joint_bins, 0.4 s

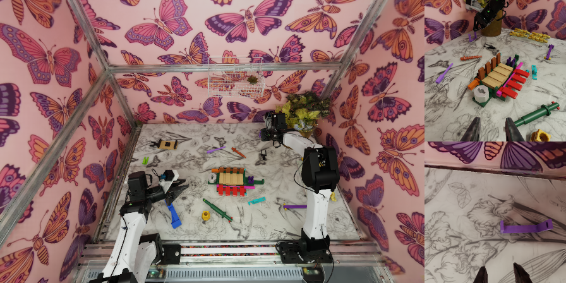R joints 7 125 95 -17 -2 -2, 574 -230 92, 67 12 -73, 16 -99 -2, 24. L joints 9 48 25 -17 64 37, 225 186 184, 48 -84 -27, -87 -50 0, 28. Camera -120 61 885, 63 1 -78, -1 -100 -2

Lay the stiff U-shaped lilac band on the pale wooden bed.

128 133 132 129 129 127 62 128 128 128 128 128 128 72
